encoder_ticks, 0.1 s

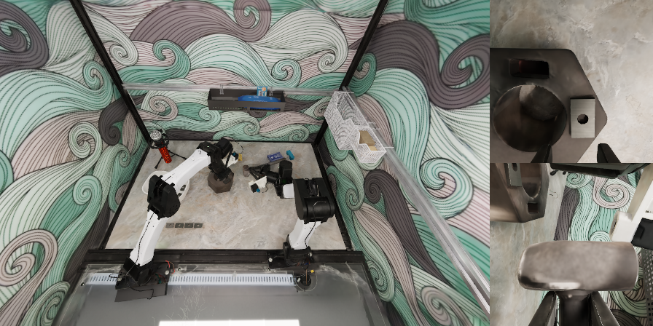R joints -3 99 36 45 -55 -102, 391 -181 152, 58 79 -18, 15 12 98, 20. L joints -41 138 134 -73 3 10, 391 -37 119, 14 -19 -97, -78 -63 1, 35. Camera -146 -61 882, 62 -10 -77, -12 -99 3
2018,3174,2454,2565,1426,892,20,1584,3618,3571,1222,2082,2164,35

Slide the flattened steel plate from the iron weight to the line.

1992,3148,2457,2497,1380,864,0,1576,3604,3520,1262,2076,2155,33
